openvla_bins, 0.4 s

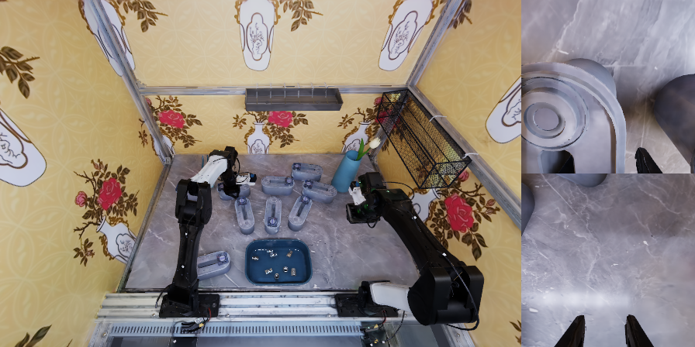R 351 165 819, 1 39 92, 100 -4 1, 34. L -118 90 1022, 17 63 76, 16 74 -65, 41. Camera 886, -1 -64 -76

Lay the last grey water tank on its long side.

128 128 128 128 128 128 96 128 129 128 127 128 128 101
